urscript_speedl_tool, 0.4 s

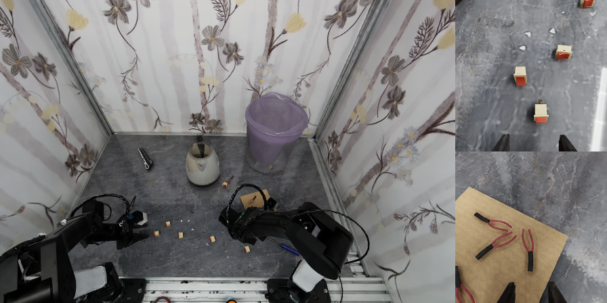R 164 816 351, 52 67 53, 73 -1 -69, 27. L -295 809 300, 70 66 28, 35 3 -94, 37. Camera 864, 2 76 65, 100 -2 0

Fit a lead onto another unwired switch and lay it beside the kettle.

speedl(in_tool([0.000, 0.000, 0.000, 0.00, 0.00, 0.00]), a=5) # right
rq_move(187) # right
speedl(in_tool([0.000, -0.002, 0.001, 0.00, 0.01, 0.01]), a=5) # left
rq_move(158) # left
